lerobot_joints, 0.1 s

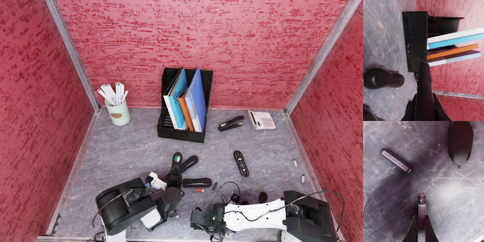R joints 76 97 49 -51 19 115, 111 -101 16, 30 -23 -93, -60 -80 1, 9. L joints -56 104 18 74 -47 -99, 295 89 110, 98 -14 -13, 12 -1 99, 20. Camera -111 81 910, 65 -1 -76, -1 -100 1
{"right_j1.pos": 76.4, "right_j2.pos": 97.2, "right_j3.pos": 49.0, "right_j4.pos": -50.6, "right_j5.pos": 19.3, "right_j6.pos": 114.5, "right_grip.pos": 10, "left_j1.pos": -56.3, "left_j2.pos": 103.5, "left_j3.pos": 17.8, "left_j4.pos": 74.4, "left_j5.pos": -47.5, "left_j6.pos": -98.8, "left_grip.pos": 21}

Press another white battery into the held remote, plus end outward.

{"right_j1.pos": 76.5, "right_j2.pos": 95.9, "right_j3.pos": 50.0, "right_j4.pos": -53.0, "right_j5.pos": 19.3, "right_j6.pos": 114.6, "right_grip.pos": 0, "left_j1.pos": -56.3, "left_j2.pos": 103.5, "left_j3.pos": 17.8, "left_j4.pos": 74.4, "left_j5.pos": -47.6, "left_j6.pos": -98.8, "left_grip.pos": 0}
